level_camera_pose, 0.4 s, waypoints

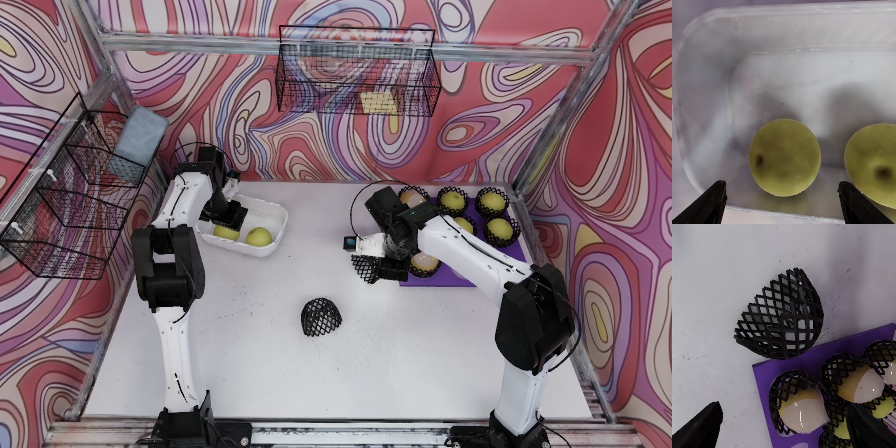R 152 752 498, 2 93 36, 9 -36 93, 88. L -280 794 628, -4 97 25, 96 11 -26, 80. Camera 886, 2 78 62, 100 -3 0
R538688375502593536509464593088 L430699407496597525596511474080

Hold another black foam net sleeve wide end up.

R537688375504593537442472577095
